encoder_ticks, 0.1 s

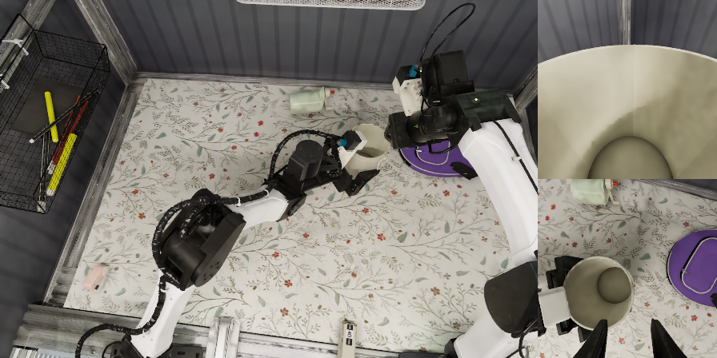R joints 10 104 104 -61 -6 0, 436 -206 227, 44 18 -88, 23 -97 -9, 40. L joints -40 135 86 36 22 5, 448 -154 106, 45 -86 -22, -88 -47 1, 89. Camera 5 3 873, 45 7 -89, 3 -100 -7
2162,3236,3227,1355,1981,2045,40,1594,3587,3029,2455,2293,2099,89

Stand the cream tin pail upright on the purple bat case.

2162,3236,3227,1355,1981,2045,39,1594,3585,3027,2462,2289,2093,75
